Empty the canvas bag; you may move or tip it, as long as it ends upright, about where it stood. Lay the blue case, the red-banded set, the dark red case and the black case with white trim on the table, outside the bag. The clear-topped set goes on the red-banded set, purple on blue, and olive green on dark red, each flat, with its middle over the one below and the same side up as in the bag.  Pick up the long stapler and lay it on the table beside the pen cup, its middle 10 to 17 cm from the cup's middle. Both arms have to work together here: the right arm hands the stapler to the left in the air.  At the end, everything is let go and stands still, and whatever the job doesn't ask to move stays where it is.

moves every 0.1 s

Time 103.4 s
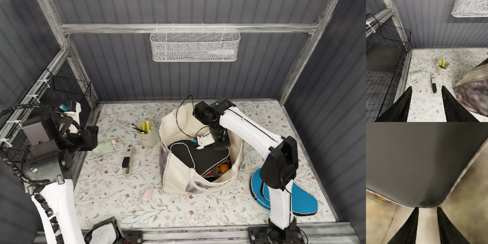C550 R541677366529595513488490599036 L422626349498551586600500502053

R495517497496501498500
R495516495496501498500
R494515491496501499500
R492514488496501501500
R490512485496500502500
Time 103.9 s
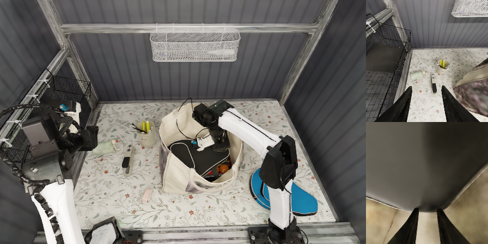C550 R542680365531594512488492599036 L422626349498551586600500502053

R488508482497500504500
R489504484497500505500
R489503483497501505500
R488504484497501505500
R488504482497501505500
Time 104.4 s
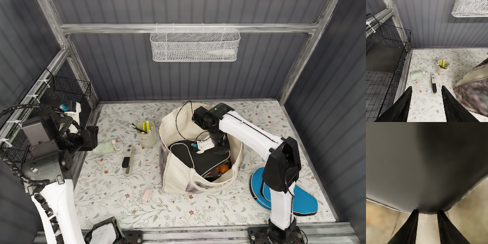C550 R542680363530595513487491599036 L422626349498551586600500502053

R487504481496500506500
R486504481496501507500
R487504484496501506500
R487505486496501506500
R487505486496501505500
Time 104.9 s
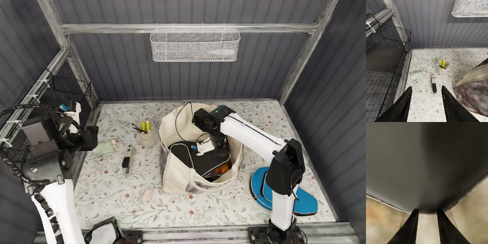C550 R541680360528595513487490599036 L422626349498551586600500502053

R488505487496501505500
R488504488496501505500
R489504489495500504500
R489505489495500504500
R489504489496500504500
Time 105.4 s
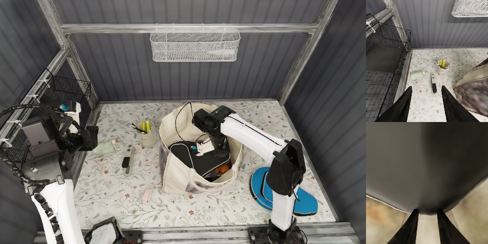C550 R540680359527596513488490599036 L422626349498551586600500502053

R490504489496500504500
R491504490496501503500
R493504492496501503500
R495503494497501502500
R497503496
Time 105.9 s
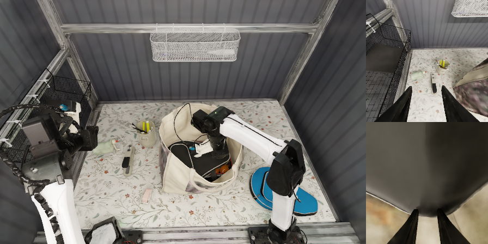C550 R538680357524597510488492599036 L422626349498551586600500502053

R499503498
R500502499
R501502500
R502502501
R502501501
R503501501
R503501501
R502501501
R502501501
R502501501
R504494503
R505488504
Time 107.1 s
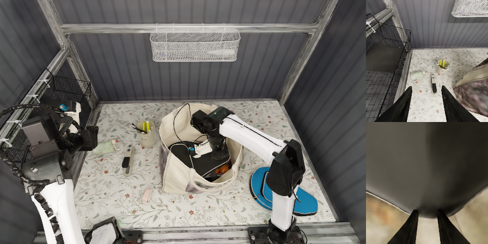C550 R538680356523597508489494599036 L422626349498551586600500502053

R507485506501500498514
R508484508502500499514
R510487509502500499524
R512491512503499498516
R510493512503499498509
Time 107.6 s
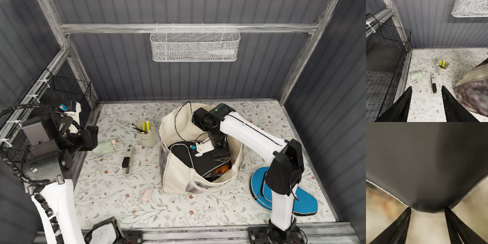C550 R539678357525597507489496599064 L422626349498551586600500502053

R509493512504499498516
R509494512504499498516
R509493512504499498509
R510494513504500498515
R510494513504500498514
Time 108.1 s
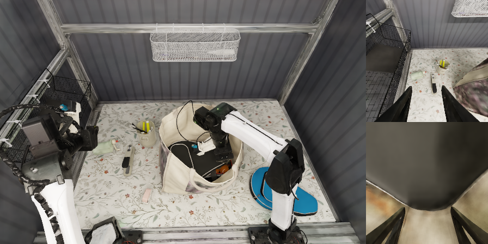C550 R542678358527596508489495599090 L422626349498551586600500502053

R508494512504499499508
R507494511504499499500
R506495510503499499500
R505495509504499499500
R504495509503499499500
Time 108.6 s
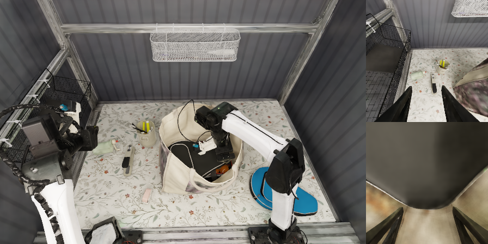C550 R543678359528596508489495599094 L422626349498551586600500502053

R504495509503499500500
R504495509503500500500
R503494509503500500500
R502494508503500500500
R500496505
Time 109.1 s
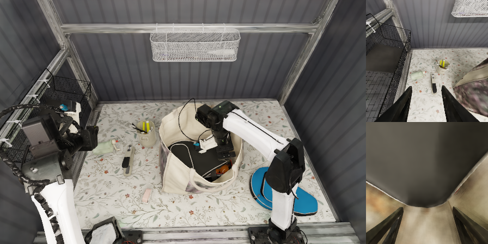C550 R543677361528596510489493599094 L422626349498551586600500502053

R501498502
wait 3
R503503500500498500500
R505505499500496499500
R506507499500495499500
R505505500501496499500
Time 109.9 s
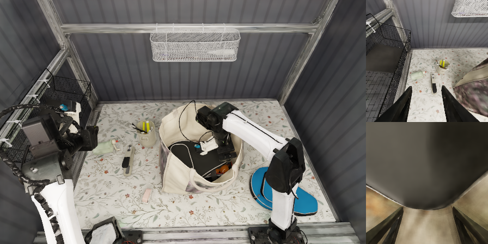C550 R545679361530595509485496599094 L422626349498551586600500502053

R502502501502497501500
R501501501503498502500
R501504501503499502500
R500505501502499503500
R500504501502500503500
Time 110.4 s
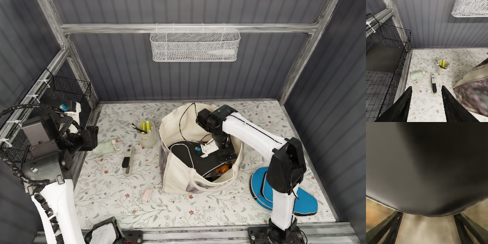C550 R546682360531595509483497598094 L422626349498551586600500502053

R499504502502500503500
R499505502502500504500
R499505502502500504500
R499504502502501504500
R498504502502501504500
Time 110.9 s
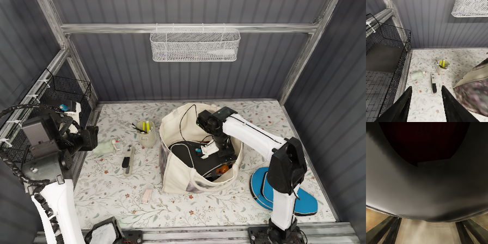C550 R546684360531595509482497598094 L422626349498551586600500502053

R498503501502501504500
R498503501502501503500
R498502501502501503500
R498502501502501503500
R498502501502501503500
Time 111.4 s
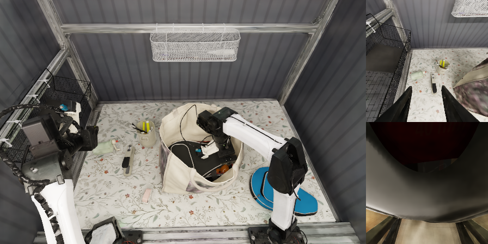C550 R546684360530595509482496598094 L422626349498551586600500502053

R498502501502501503500
R498501502501501503500
R497501501
R497501501
R497501501
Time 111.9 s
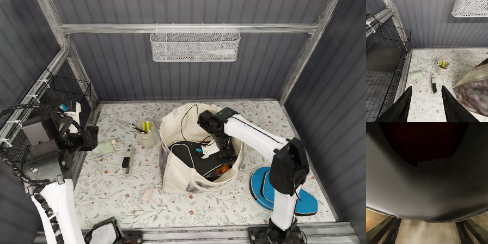C550 R546684360529595509483496598094 L422626349498551586600500502053

hold
R496500500501500502500
R493500499501500503500
R492500499501500503500
R491500499500500504500
R491500499500500504500
R491500499500500504500
R491500499500500504500
R491500499500500504500
R492500499500500504500
R492500500500500504500
R492501500500500504500
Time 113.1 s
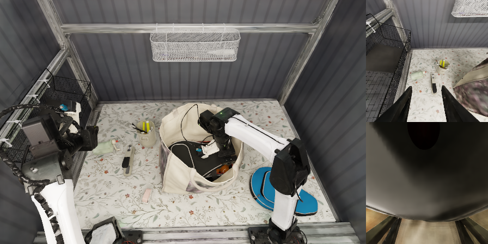C550 R546684360528596510483495598094 L422626349498551586600500502053

R493501499
R494501499
R496501499
R497501499
R498501499
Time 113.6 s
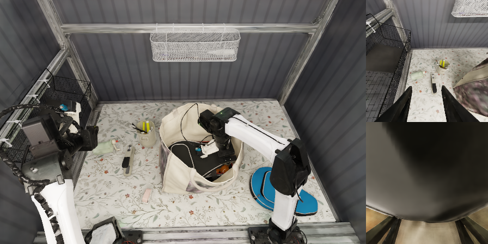C550 R545684360525596510483494598094 L422626349498551586600500502053

R498501499
hold
R499501500500500499460
R500501500500500499460
R500500503502500499460
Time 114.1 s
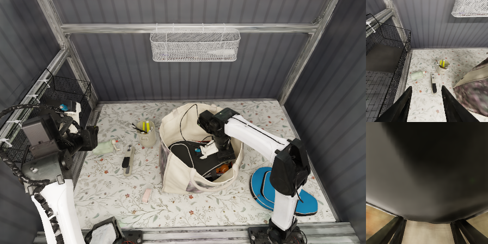C550 R544684359525596509483495598075 L422626349498551586600500502053

R501500504502501499460
R501500504502501499460
R501500504501501499460
R501500503
R501500503
R501500503
R501500503
R501500503
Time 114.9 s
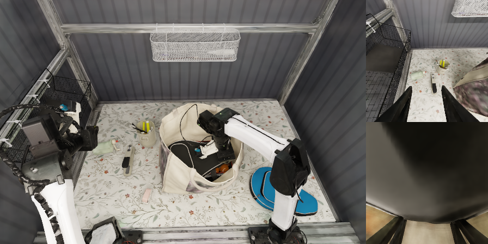C550 R544684359525596509483495598075 L422626349498551586600500502053

R501500503
R501500503
R501500503
R501500502
hold
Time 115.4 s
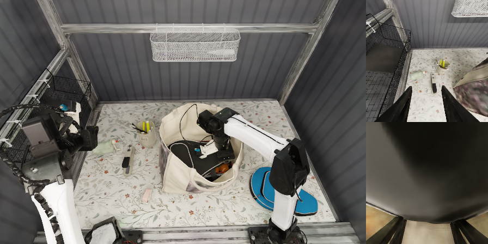C550 R544684360525596509483495598075 L422626349498551586600500502053

hold
hold
R500500500500500500520
R500500500500500500520
R500500500500500500519
R503502494497499499500
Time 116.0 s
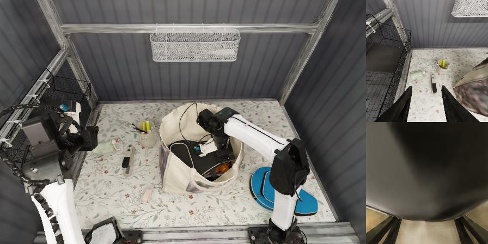C550 R543684362525596512484491598093 L422626349498551586600500502053

R503502494497499499500
R503502494497499499500
R500502493497499499500
R497502492497499500500
R496501492497499500500
R495501492497499500500
R493501492497499501500
R493501492497499501500
R492501492497499501500
R492500492497499501500
R493500492497499501500
R493500492497499501460
R493500492497499501460
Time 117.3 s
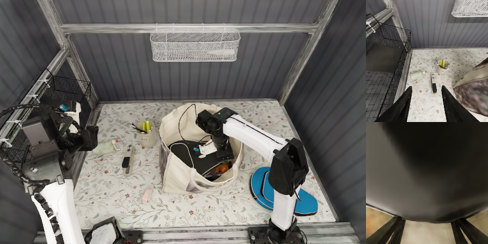C550 R543684360525596510484494598078 L422626349498551586600500502053

R493500497499499502460
R494499498500499502460
R495500498500499502460
R495500498
R496500499
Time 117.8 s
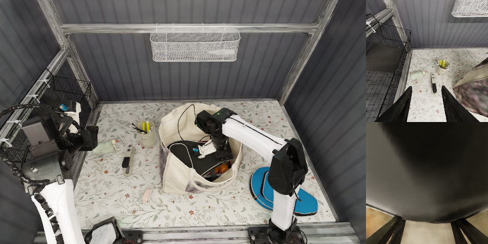C550 R542684360525596510484494598078 L422626349498551586600500502053

R497500499
R498500499
R498500499
R498500499
R498500499
R498500499
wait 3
R500490502502498498490
R500481506505497495490
R501472509507496492490
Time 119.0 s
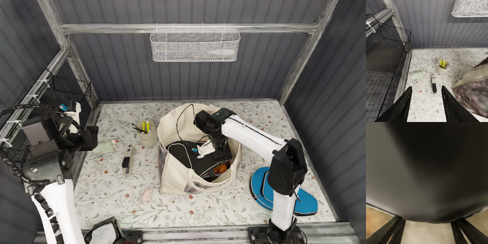C550 R541684360524596511483493598078 L422626349498551586600500502053

R504465511509495489490
R511465512509496486490
R518468511509498484490
R520474509507499484490
R521479508506500485490
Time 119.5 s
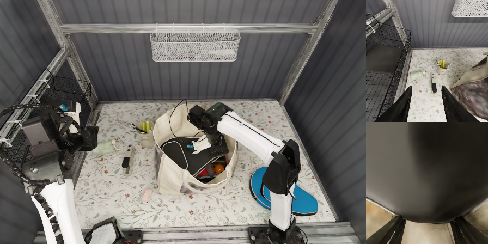C550 R536674363526594521475485596076 L422626349498551586600500502053

R522483507505501487490
R522486506504501488490
R522488505504501489490
R522488505504501489490
R522489505504501489490
R522488505504501489490
R521489505504501489490
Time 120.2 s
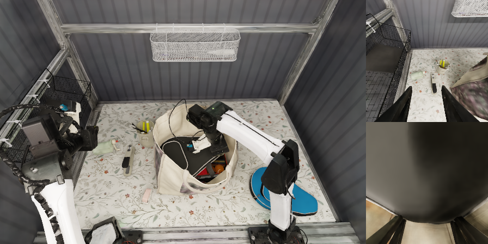C550 R536673363528593522475485596076 L422626349498551586600500502053

R521490504503501490490
R518494504503501491490
R514496503502501493490
R510497503502501495490
R508497503502501496490
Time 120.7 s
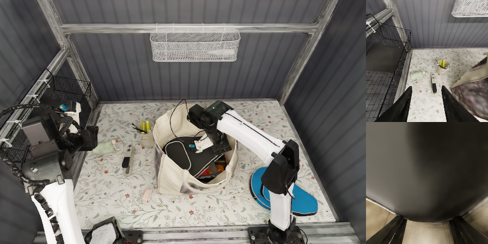C550 R539671364533591524474485595074 L422626349498551586600500502053

R507499502501501497460
R506499502501501497460
R505500501500501498460
R504500501
R503500500
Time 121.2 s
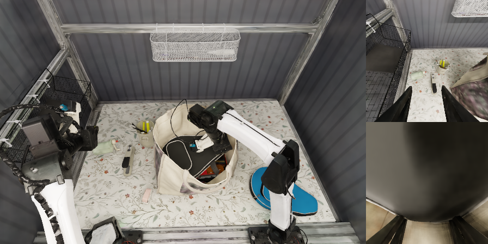C550 R540671364534591525474484595073 L422626349498551586600500502053

R502500500
hold
R501501499
R501502498
R500502498
R500502498
R500502498
R500501498
R499501498
R499501498
R494488500506496497490
